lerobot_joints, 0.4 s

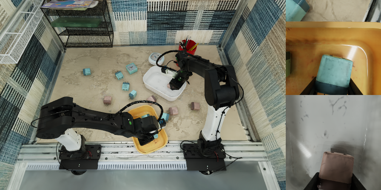R joints 13 109 75 -46 -11 -42, 369 -192 41, 11 22 -97, 82 -57 -4, 43. L joints -80 92 50 -24 -5 -10, 72 -38 42, 14 -38 -91, -94 -35 0, 43. Camera -184 -19 860, 52 1 -86, -1 -100 -2
{"right_j1.pos": 12.9, "right_j2.pos": 109.3, "right_j3.pos": 75.4, "right_j4.pos": -46.0, "right_j5.pos": -11.0, "right_j6.pos": -41.6, "right_grip.pos": 47, "left_j1.pos": -80.5, "left_j2.pos": 92.0, "left_j3.pos": 49.7, "left_j4.pos": -23.7, "left_j5.pos": -5.3, "left_j6.pos": -10.1, "left_grip.pos": 47}

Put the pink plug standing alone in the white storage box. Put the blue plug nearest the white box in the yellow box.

{"right_j1.pos": 12.8, "right_j2.pos": 109.7, "right_j3.pos": 74.2, "right_j4.pos": -42.8, "right_j5.pos": -10.5, "right_j6.pos": -41.2, "right_grip.pos": 0, "left_j1.pos": -80.5, "left_j2.pos": 95.5, "left_j3.pos": 47.9, "left_j4.pos": -15.4, "left_j5.pos": -6.6, "left_j6.pos": -10.5, "left_grip.pos": 0}
